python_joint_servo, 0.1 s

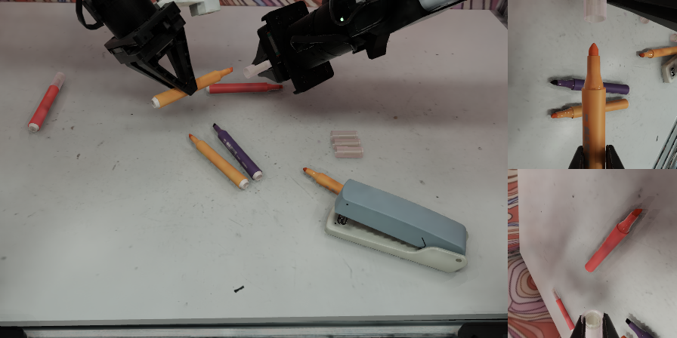R joints 35 102 57 3 -5 86, 375 -25 85, 55 49 -67, -52 -43 -74, 14. L joints -22 109 82 -58 34 22, 309 77 99, -15 -55 -82, -67 -56 49, 14. Camera -142 9 411, 70 -4 -71, -2 -100 3
right.servo_j([0.608, 1.778, 0.989, 0.044, -0.094, 1.507])
right.gripper.move(0.014)
left.servo_j([-0.378, 1.909, 1.430, -1.008, 0.595, 0.379])
left.gripper.move(0.014)

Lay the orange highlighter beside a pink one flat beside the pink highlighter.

right.servo_j([0.625, 1.766, 0.975, 0.099, -0.065, 1.525])
right.gripper.move(0.000)
left.servo_j([-0.375, 1.914, 1.434, -1.016, 0.603, 0.386])
left.gripper.move(0.000)
